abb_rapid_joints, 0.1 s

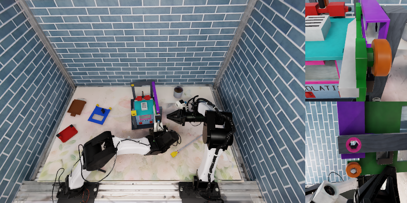R joints -5 113 74 -69 -85 -18, 339 -169 168, 7 99 -8, -1 -7 -100, 12. L joints -68 127 86 -4 -68 -43, 331 -99 114, 96 11 -26, 11 -99 -1, 6. Camera -120 -86 875, 63 1 -78, 0 -100 -2
T_ROB_R: MoveAbsJ [-4.7,113.2,73.6,-68.9,-85.5,-18.4], vmax, fine, tool0;
T_ROB_R: g_MoveTo 12.1;
T_ROB_L: MoveAbsJ [-68.2,127.5,85.9,-4.0,-68.5,-43.0], vmax, fine, tool0;
T_ROB_L: g_MoveTo 6.0;

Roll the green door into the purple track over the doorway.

T_ROB_R: g_MoveTo 11.9;
T_ROB_L: MoveAbsJ [-67.3,128.4,86.8,-2.3,-68.6,-42.1], vmax, fine, tool0;
T_ROB_L: g_MoveTo 0.0;
